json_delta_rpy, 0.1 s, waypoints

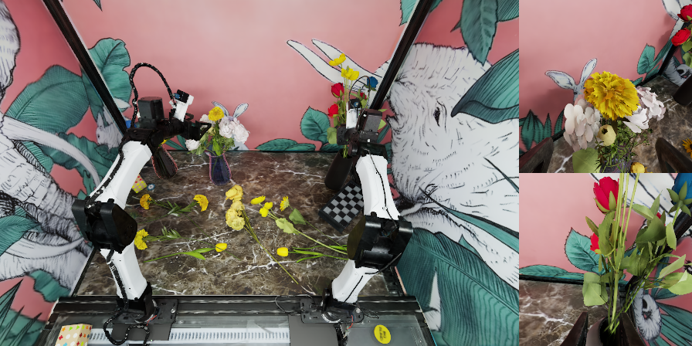R 531 -385 356, 91 -10 -40, -3 -99 17, 28. L 546 156 366, 73 -59 -34, -61 -79 6, 93. Camera -118 -53 882, 63 -2 -77, 0 -100 2

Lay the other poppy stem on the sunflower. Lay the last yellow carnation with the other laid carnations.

{"right": {"position": {"x": 13.9, "y": -12.0, "z": 12.8}, "rotation": {"roll": 0.1, "pitch": -3.7, "yaw": -1.7}}, "left": {"position": {"x": 5.6, "y": -5.6, "z": 3.2}, "rotation": {"roll": -1.3, "pitch": -1.9, "yaw": -0.9}, "grip": 1.00}}
